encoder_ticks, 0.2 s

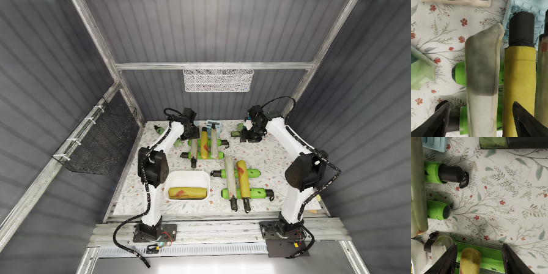R joints 13 114 111 -71 -7 12, 423 -184 167, 22 18 -96, 7 -98 -17, 51. L joints -18 125 116 -57 2 -21, 494 138 128, 37 -15 -92, 1 -99 17, 68. Camera -53 57 795, 63 -1 -77, -2 -100 -1
2196,3348,3311,1237,1970,2181,51,1841,3475,3370,1400,2075,1805,68

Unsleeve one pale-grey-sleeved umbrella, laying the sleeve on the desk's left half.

2196,3348,3311,1237,1970,2181,51,1840,3517,3349,1465,2074,1809,69
